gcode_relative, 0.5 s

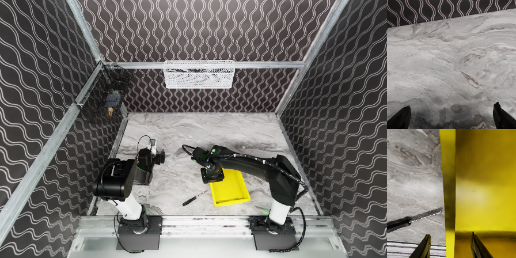R 188 -29 90, -1 -1 -100, 15 -99 1, 46. L 380 290 65, 90 -1 -44, -7 -99 -10, 93. Camera -122 57 889, 63 0 -78, 0 -100 0

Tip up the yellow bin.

T1 G91 G1 X-0.6 Y-0.3 Z-18.4 A0.0 B0.0 C0.0 S44.6
